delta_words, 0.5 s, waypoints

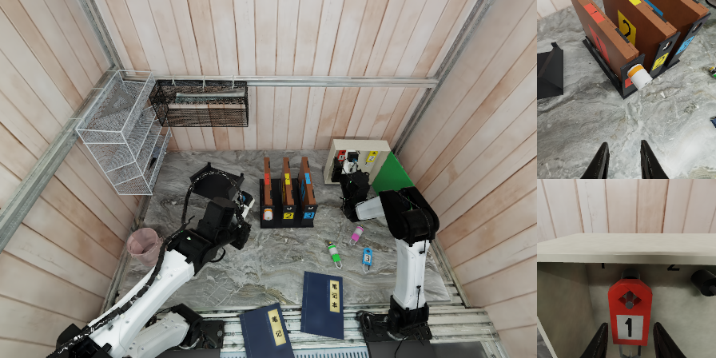R 303 733 684, -3 -1 100, 100 0 3, 41. L -64 686 367, 38 70 61, 85 1 -53, 27. Camera 878, 1 78 62, 100 -1 0

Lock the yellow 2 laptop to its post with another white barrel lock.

R right 2 up 2 near 4 tipaway 0 close 1 L away 1 tipaway 0 open 1
